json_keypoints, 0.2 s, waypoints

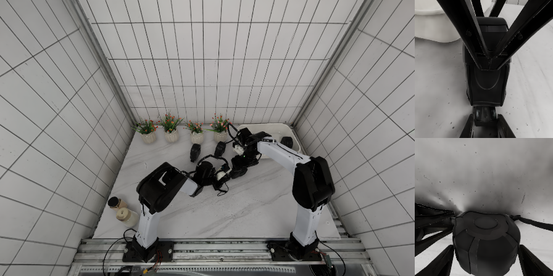R 354 -120 73, 2 15 -99, 38 -92 -13, 76. L 326 -48 12, 33 -82 -47, -93 -37 -1, 23. Camera -53 61 796, 65 0 -76, 0 -100 0
{"right": {"points": [351.4, -137.8, 191.9, 336.0, -76.4, 79.3, 371.9, -164.2, 67.1]}, "left": {"points": [286.5, 50.6, 68.6, 306.5, -55.6, 12.3, 346.1, -39.8, 12.6]}}

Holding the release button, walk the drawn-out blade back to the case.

{"right": {"points": [352.2, -139.0, 191.5, 337.7, -80.2, 79.0, 370.2, -160.6, 66.9]}, "left": {"points": [289.6, 45.4, 64.5, 315.2, -59.4, 9.5, 344.8, -47.3, 9.5]}}
